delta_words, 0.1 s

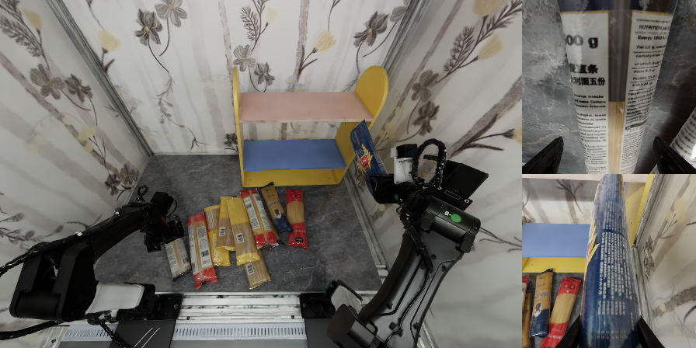R 346 423 334, -2 50 86, 100 -2 4, 38. L -352 754 264, 0 100 -4, 86 2 50, 85. Camera 800, 1 77 64, 100 -1 0

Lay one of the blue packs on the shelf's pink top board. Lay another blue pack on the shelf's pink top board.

R left 2 up 36 near 5 tipnear 2 ccw 1 tipleft 3 close 38 L left 2 down 28 away 10 tipaway 2 close 1
